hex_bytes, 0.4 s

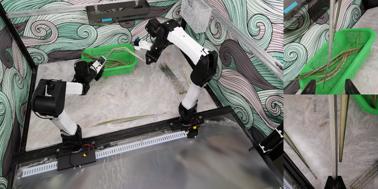R 37 658 804, -36 92 14, 39 1 92, 6. L -243 725 861, 30 17 94, 75 57 -34, 41. Camera 929, 0 75 66, 100 0 0

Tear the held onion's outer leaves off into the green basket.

8008028047FD7F5803F508278228178008008008AE
